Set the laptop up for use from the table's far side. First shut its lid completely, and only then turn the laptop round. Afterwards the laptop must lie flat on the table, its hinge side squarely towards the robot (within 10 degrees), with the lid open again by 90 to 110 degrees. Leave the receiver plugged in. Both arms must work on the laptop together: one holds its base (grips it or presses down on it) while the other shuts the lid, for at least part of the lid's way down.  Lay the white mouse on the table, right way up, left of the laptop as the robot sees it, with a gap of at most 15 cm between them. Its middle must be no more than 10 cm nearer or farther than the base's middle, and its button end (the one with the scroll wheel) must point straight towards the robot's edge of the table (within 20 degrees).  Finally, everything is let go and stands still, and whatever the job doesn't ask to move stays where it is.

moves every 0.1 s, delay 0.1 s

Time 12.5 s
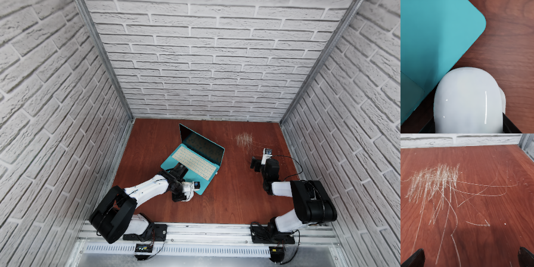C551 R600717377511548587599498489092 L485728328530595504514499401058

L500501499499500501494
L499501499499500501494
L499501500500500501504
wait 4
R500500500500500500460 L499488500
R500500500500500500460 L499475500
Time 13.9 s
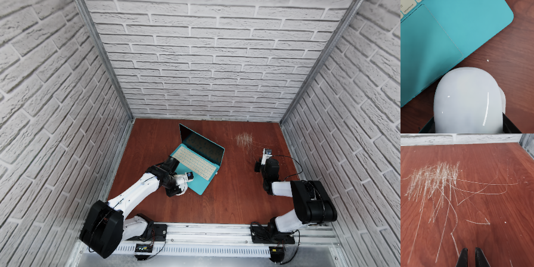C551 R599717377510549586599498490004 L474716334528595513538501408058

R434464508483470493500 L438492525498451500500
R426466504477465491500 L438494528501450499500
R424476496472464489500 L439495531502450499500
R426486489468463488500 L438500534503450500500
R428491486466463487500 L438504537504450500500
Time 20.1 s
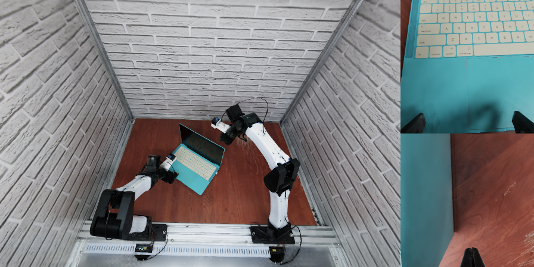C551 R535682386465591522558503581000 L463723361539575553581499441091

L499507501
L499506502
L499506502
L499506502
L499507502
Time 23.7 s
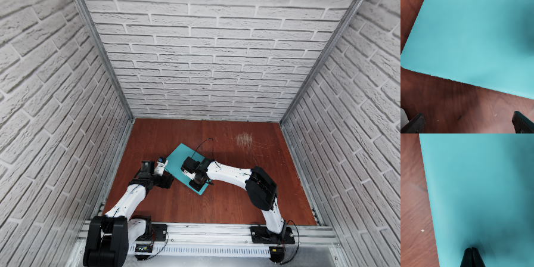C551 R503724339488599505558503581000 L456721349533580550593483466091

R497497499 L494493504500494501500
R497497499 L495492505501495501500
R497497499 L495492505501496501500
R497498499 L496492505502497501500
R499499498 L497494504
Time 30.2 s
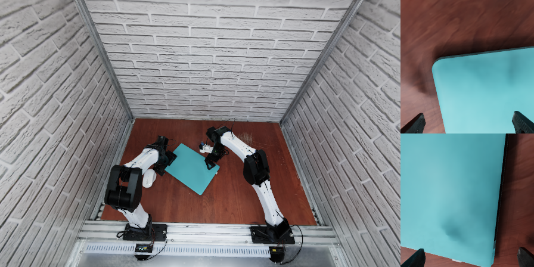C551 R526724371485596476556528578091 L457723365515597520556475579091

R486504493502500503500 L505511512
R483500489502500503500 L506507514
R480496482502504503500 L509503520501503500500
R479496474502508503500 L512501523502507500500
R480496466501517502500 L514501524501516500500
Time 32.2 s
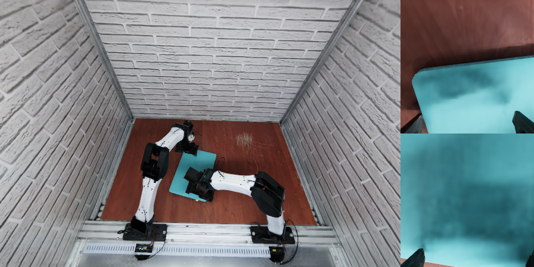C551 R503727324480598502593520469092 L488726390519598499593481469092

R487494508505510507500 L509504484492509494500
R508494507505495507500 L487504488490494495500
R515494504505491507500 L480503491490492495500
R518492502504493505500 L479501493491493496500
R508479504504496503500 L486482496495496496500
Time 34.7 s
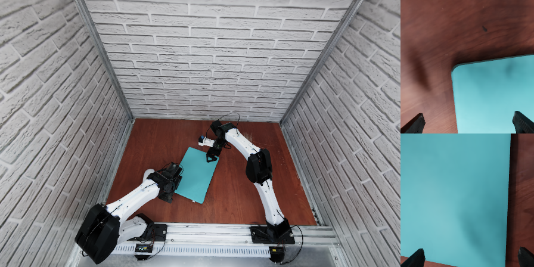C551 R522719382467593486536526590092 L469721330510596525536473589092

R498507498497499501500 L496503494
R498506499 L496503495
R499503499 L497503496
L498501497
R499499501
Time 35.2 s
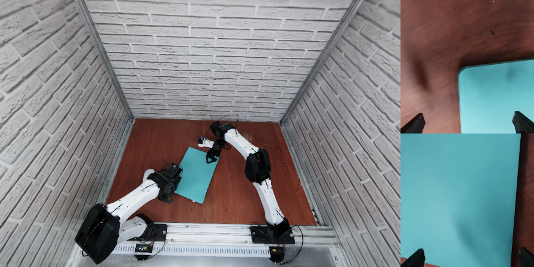C551 R522721381467593483534529589092 L468722329508597523535475590092

hold
hold
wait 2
R505504508502501503500 L508506513
R510509514502501505500 L515512525
R508512510502501505500 L516514528
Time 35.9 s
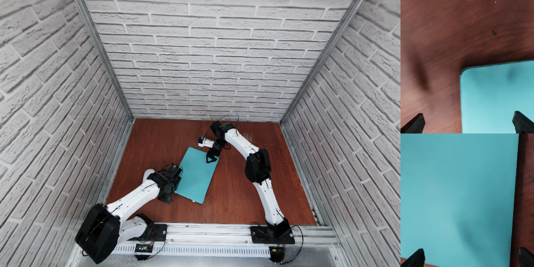C551 R522721382465592484534529589092 L468723329507597521535477591092

R503512502502500503500 L516507529504500498500
R495510492 L514499527506500496500
R490502489503498502500 L512498526505500497500
R489496482504502502500 L509498529504504498500
R489497472502506500500 L508497532503508498500
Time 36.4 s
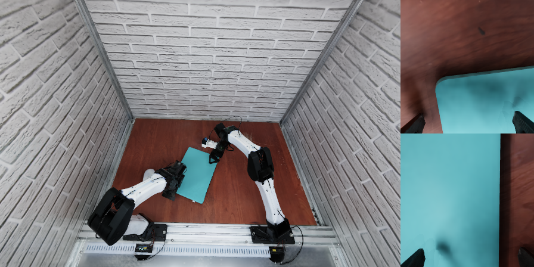C551 R526727383463592485536529588092 L471728334507598521535478591092

R494497462500514498500 L502496534503517498500
R498497459498522495500 L500496533502525497500
R503497454496530494500 L500495533503534496500
R503497447492534493500 L501493538505540495500
R501496443491537493500 L506491541506544494500
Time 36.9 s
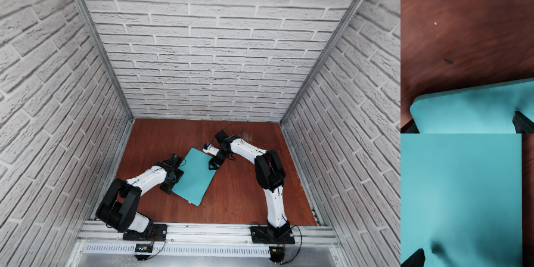C551 R528727371464593494555526580092 L467729341509599514553483583092

R498496442489539494500 L510490544507546493500
R494496442489540496500 L516491546508548492500
R490496441488540498500 L521491545508548491500
R485496442488540499500 L526491545508548490500
R480495442488540501500 L531492544508548488500
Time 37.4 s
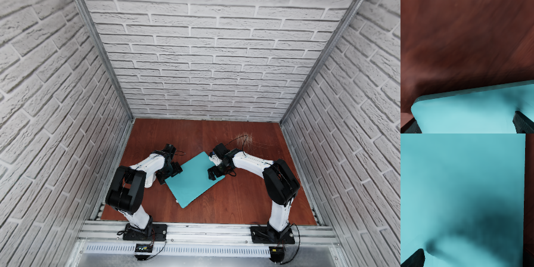C551 R531728352474597500587523544093 L463729351512599504585488551093

R477495446489538503500 L535492541507546487500
R474494451490537505500 L538492535506543486500
R474494463492530507500 L537493527505535485500
R475493473495525508500 L536493519503529486500
R487493487497513509500 L524494507502517487500
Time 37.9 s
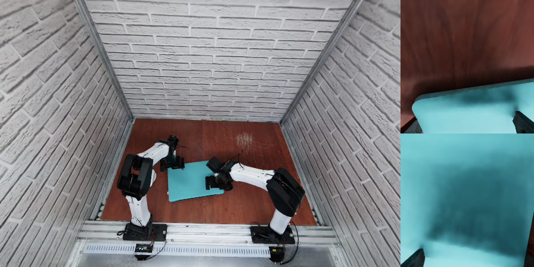C551 R528728335481598498598519504093 L467728363514599499599486508093

R498493496499503509500 L513495501501507487500
R505492499500499509500 L505494500501503488500
R510491497500499507500 L499493501501501488500
R513486497502499504500 L498486502502502490500
R513480499503499502500 L495479504502502492500
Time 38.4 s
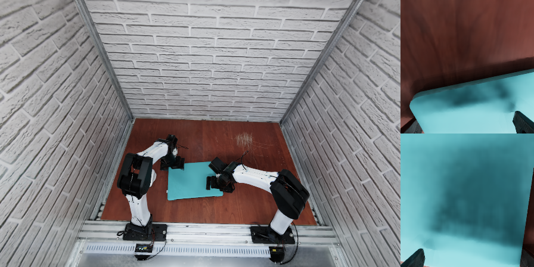C551 R528727332474596496596526496093 L467728364520598497598480501093

R510476500504499502500 L497475503502502494500
R509475500503499501500 L500473503502502495500
R506481500503499500500 L502477506503502495500
R503485502503499500500 L504482507503502495500
R502489502504499501500 L504487506502501495500
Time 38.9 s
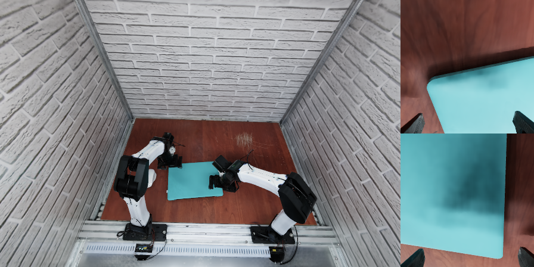C551 R531722332473596495596527496093 L465723363522598497598478500092

R502490503504499501500 L504490506502501495500
R501490504505500501500 L504490507503501495500
R501490504505500501500 L504490508503501495500
R501492504505500501500 L503491508503500496500
R501496503503500500500 L502493506503500497500
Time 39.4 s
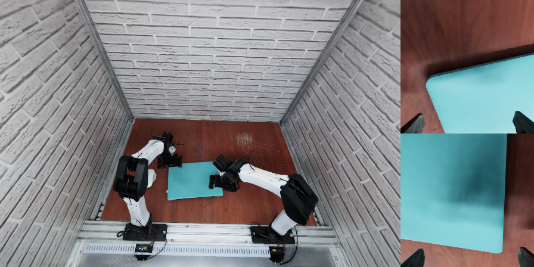C551 R531720332472596496596528497093 L465722364524597497597476499092

R502500502 L502496502
R502503500
R502502500
R501502500 L500502500
R501502499 L499502500
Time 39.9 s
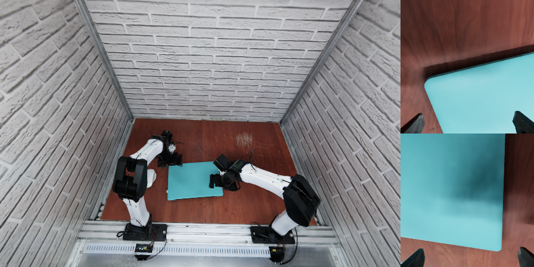C551 R531719332471596498596528498093 L466720365526597499597474499092

R501502499 L500502500
R501502499 L499502499
R500502499 L499502499
R500502499 L499502499
R500502499 L499502499
R500502499 L499502499
R500502499 L499502499
R500502499 L499502498
R501502499 L499502498
R501502499 L499502498
R500502499
R501502499
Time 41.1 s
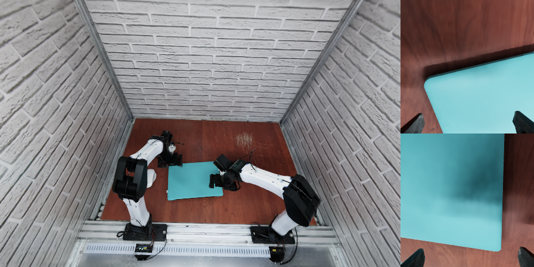C551 R531719332472596498596528498093 L466720364526597499597474499092

R501502499
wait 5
R499509509500493500500 L495509494500493500500
R498517517501486500500 L491518487500486500500
R494518517501487500500 L495518489500487500500
R486509514503491503500 L503512499501491500500
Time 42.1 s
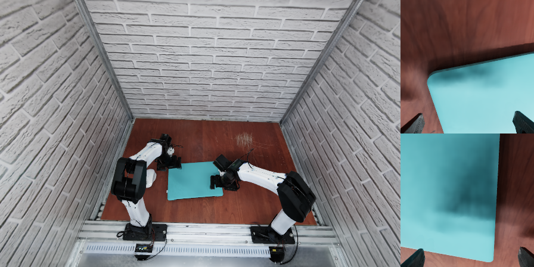C551 R534725333476597493597524503093 L464725360526597498597474504092

R478498510504494506500 L511504511504495500500
R476494509504497506500 L515504511503497500500
R470494501503503505500 L521504511501503500500
R466494494503509504500 L526504514500509500500
R466494489502517504500 L527504519499515500500
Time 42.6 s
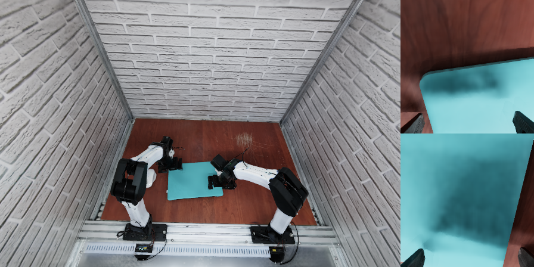C551 R530727334476597493597524507093 L467726361526597501596474507092

R469495489502523503500 L526503521499519500500
R474494493502523504500 L527501521501520497500
R474493494502520506500 L528500518502520495500
R488493505501505508500 L512499504502506495500
R501492514501491509500 L498499492501492494500
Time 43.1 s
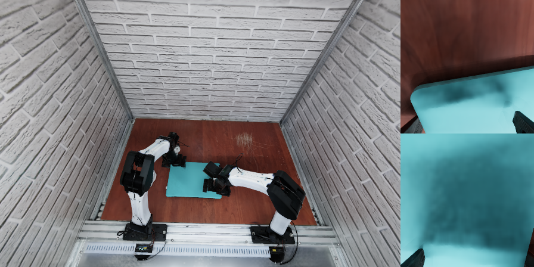C551 R525728330481598500598519489093 L470727367521598496597479492092

R508491513501489510500 L491498491501490494500
R512491511502491508500 L487494494500492495500
R512486504503494505500 L489486505501495496500
R509480502502496503500 L492482504501498497500
R506474502502497503500 L498478502
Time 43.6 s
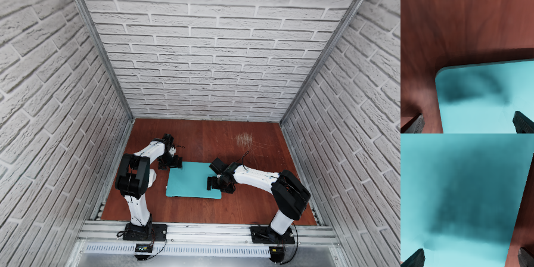C551 R529727332475597497597525496092 L465727364523597498597476499092

R503470502502498503500 L501473503501501497500
R499474503502499503500 L503477504502501497500
R496478504503499504500 L504484503
R495483504503500504500 L504490501
R495485504503500504500 L504492501
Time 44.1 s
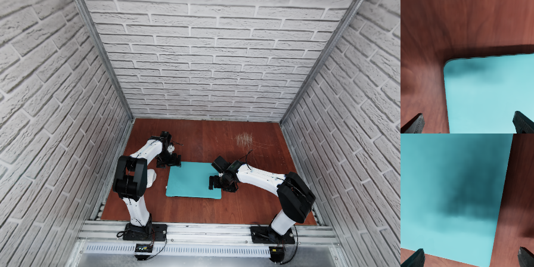C551 R532723332476597496597524497092 L463722365524597499597476499092

R495485505503500504500 L504493502
R495485505503500504500 L504493502
R495487505502500504500 L504493503
R495490504502500503500 L503494503
R497496502 L502496502
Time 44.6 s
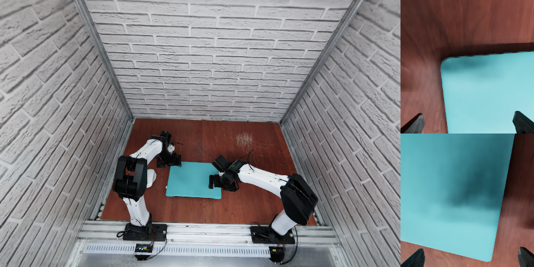C551 R531720333473596498596527498092 L464721365526597498597474499092

hold
hold
hold
hold
R495498497502493499460 L505497501500508500500
R490496494505485497460 L511495502501515499500
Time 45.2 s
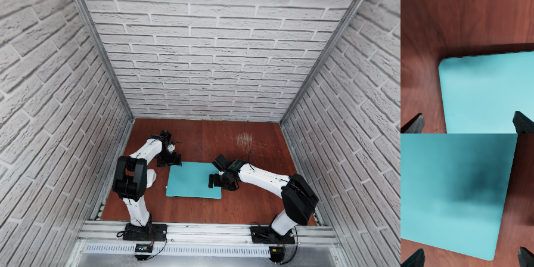C551 R530719333472596499596528498083 L464720365526596499596474498092

R481492489509473495460 L520491504502527497500
R474491485512463493460 L528492503501537496500
R473495483514458491460 L533498500499543495500
R476502484515456489476 L533504497497546495500
R479511484516456487494 L531510494497547496500
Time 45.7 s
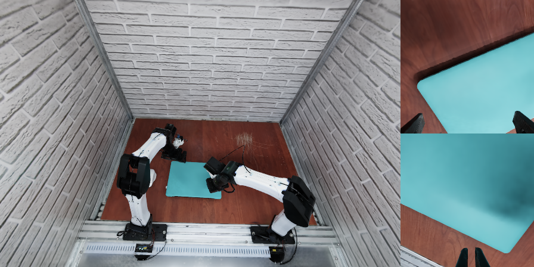C551 R520713328474596501590524537004 L473712371530595497588471462092

R478515485516455487500 L531512494497548496500
R476518487517455488500 L531516493497548496500
R475520488517455488500 L531520494497549496500
R473523489518455489500 L530525493497548496500
R470525489519454490500 L529527493497548496500
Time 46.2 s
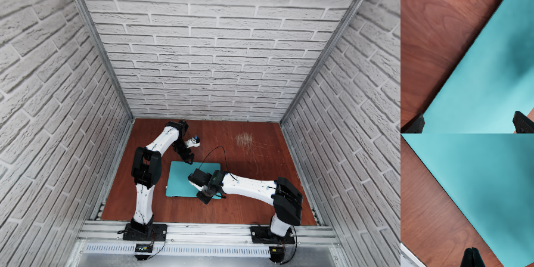C551 R510716321483598506557505582000 L488713374528594483551471419092

R472523492517458492500 L525527492497544496500
R474521494516463494500 L521525493496539497500
R480516499512472496500 L513522491496530498500
R483513500510479497500 L507520491495522500500
R489511502507487497500 L501518489494514502500
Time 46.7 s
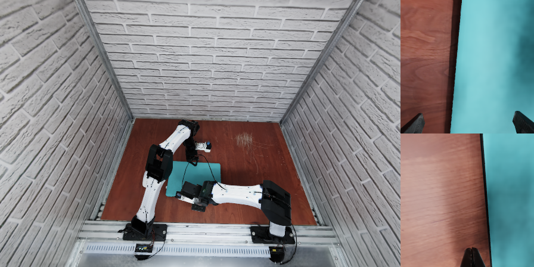C551 R502722316485598514513487598000 L499717375524594474506472404092

R492510502505493498500 L499517491494508503500
R495509501504496498500 L498517491494505503500
R496509501503498498500 L498517491494503503500
R496510500502499498500 L498518492494502504500
R496510500 L498518492494501504500
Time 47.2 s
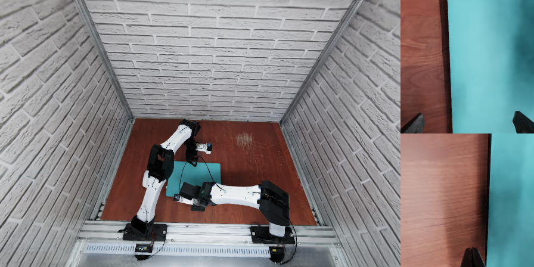C551 R500722317485597517505483599000 L500717374523593472497472404092

R497509499 L498516493495501503500
R498505500 L499510495497501502500
L499503497
L498502497
L499502498
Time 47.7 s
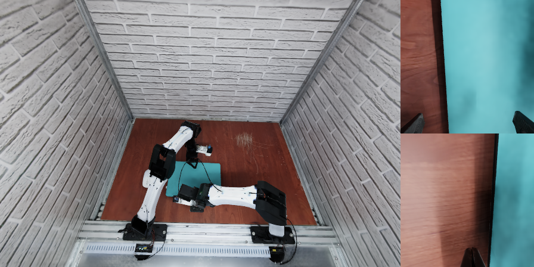C551 R499724317486597518504482598000 L499721373520593468497468405092

L499502498
L499501498
hold
hold
hold
hold
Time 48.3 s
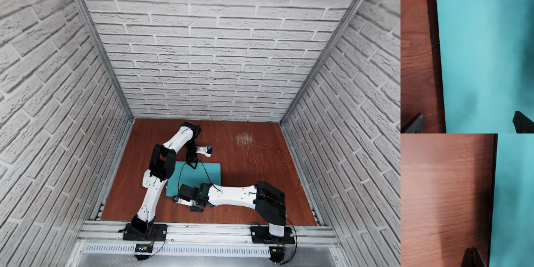C551 R499724317486597518504482598000 L499722372519592467497467406092

hold
R501505501 L500502497
R501510503 L500506493
R501513506 L501507491
R502514509 L503501495504500498500
R504513510 L505494497506499497500
R506511513 L505495495505499498500
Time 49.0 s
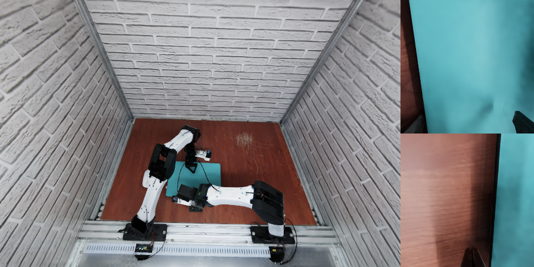C551 R498727318485597519503481598000 L498727367517591463497463407092

R507509513 L505496493504499498500
R506508512 L504497491504499498500
R506507509 L504497489502498499500
R505506508 L504497486
R504504506 L504496485
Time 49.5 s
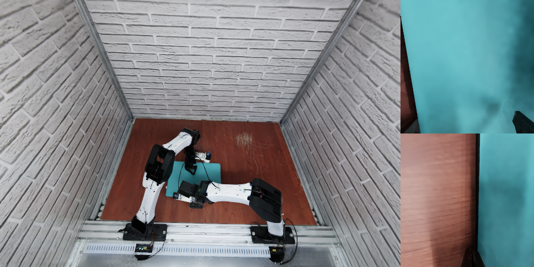C551 R498728322486597520504481598000 L498727366519593469496469405092

R503503504 L504496483
R503503502 L504492483496499500500
R502502502 L503488483495499500500
R502502502 L503481483494499500500
R502502502 L503474483493499500500
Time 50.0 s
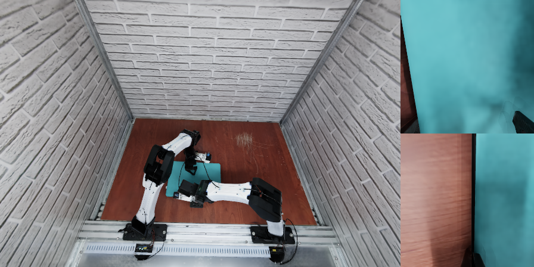C551 R499729323486597519503481598000 L498728366519594472496472404092

R502502502 L503466482492499498500
R502502501 L503459481491498497500
R502502501 L503457481490498496500
R502502501 L503455480490497494500
R502502500 L504460488491497492500
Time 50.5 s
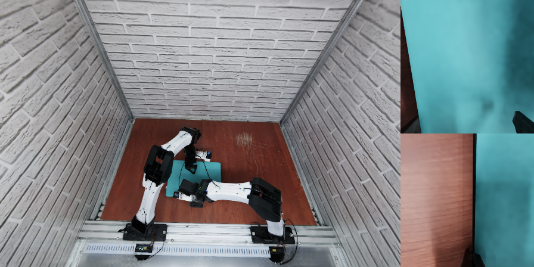C551 R499729323485597517503483598000 L498722366518594470497470405092

R502502500 L504466495492496491500
R502501498 L504473503494496490500
R502501497 L506482510495497489500
R502500497 L504500509495497492500
R502500498 L503514508496498494500
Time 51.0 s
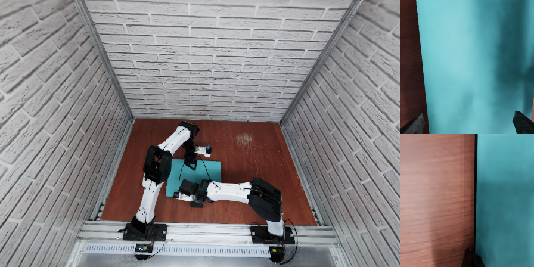C551 R499729323485597517503483599000 L499714367525591467496467406092

R502499497 L502519504497498496500
R502499498 L504520503499499496500
R502499498 L504514500498498496500
R502499498 L504508498496498496500
R503499499 L504501494494498496500
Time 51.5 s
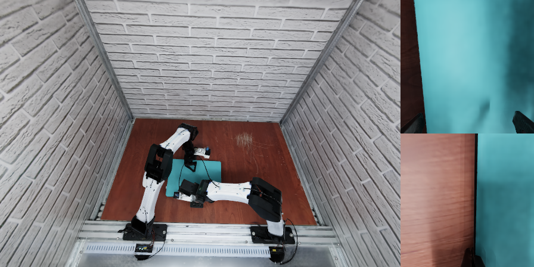C551 R499730323485597517503483598000 L498720366526589463496463407092

R503499499 L504497489492498496500
R503500499 L503496490493498497500
R503500499 L502497493494498497500
R503500499 L502498496496498497500
R502500499 L503499497496499497500
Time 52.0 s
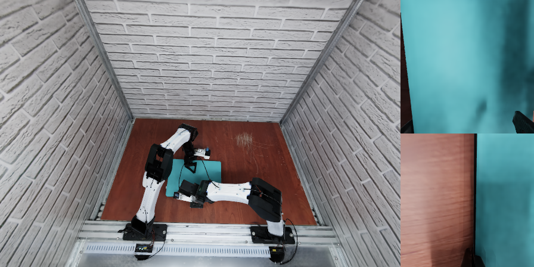C551 R499730323485597519504482598000 L499720364527587459497458409092

R502500499 L503499498497499497500
R502500498 L502499498497498497500
R502500498 L502498500498498498500
R502500499 L501498500
hold
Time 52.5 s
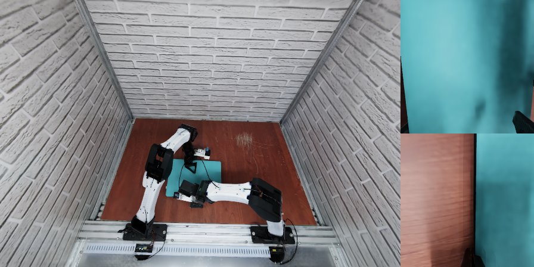C551 R499730323485597519504482598000 L499720364529586457496456410092

hold
hold
hold
hold
R500499500 L500491495498498496500
R500499502 L500484491496496492500
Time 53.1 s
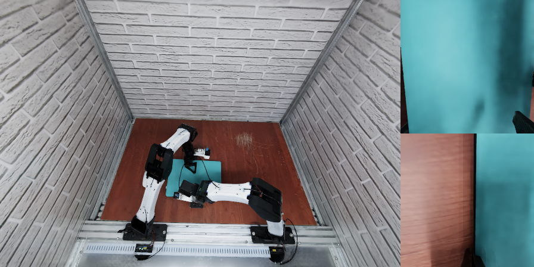C551 R499730323485597519504482598000 L499720364530585457497456410092

L500468485494493487500
L499454479492492483500
R500499500 L498441472493492483500
L498434466493492483500
R505496492 L497434458494493486500
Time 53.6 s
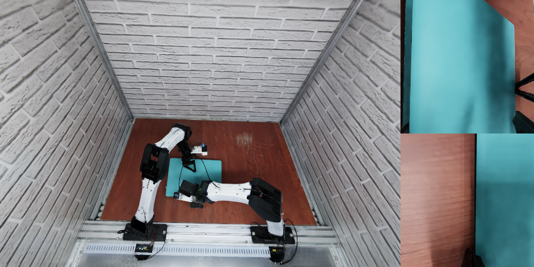C551 R499730322485597518504482598000 L500712361548576456498451413092

R509493483 L497437453495495489500
R533487475 L497443448497497493500
R552481470 L496449445498499497500
R572476473498500502500 L496456443
R578473480496501503500 L497462442499500501500
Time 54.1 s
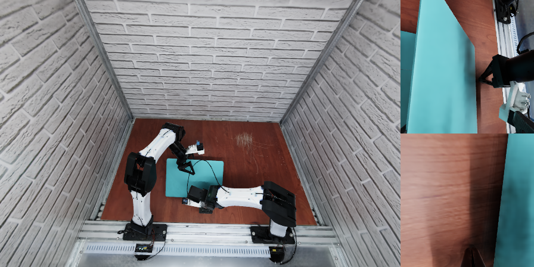C551 R514728315490598518502483598000 L498691348561568459496451413092

R582476489493501502500 L497469441501500502500
R587480495489500500500 L498474441503499501500
R591485496486498497500 L498478442503499501500
R593488492484495496500 L498482446504499501500
R588487503485492495500 L499487449505499501500
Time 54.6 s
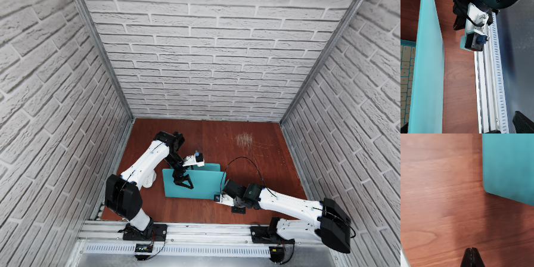C551 R553719314492599512512489599000 L497680326560569460496453412092

R583485515486490495500 L499491452507498500500
R562484529489487495500 L499495457508498500500
R542481540494484498500 L499498464509498499500
R520483538498482500500 L500501481508497500500
R513487531500485501500 L500503495506497500500
